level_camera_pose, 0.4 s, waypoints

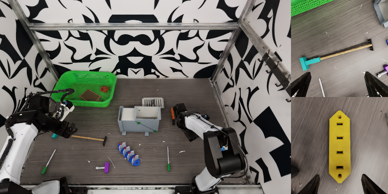R 269 833 410, 47 86 20, 39 0 -92, 66. L -365 710 371, 18 91 38, 91 0 -42, 88. Camera 884, 1 79 62, 100 -1 0
R567708353547586520539500408066 L409677343518591538591500458088

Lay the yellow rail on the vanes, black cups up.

R568714354547586519539499408066 L409677343518591538590500457088
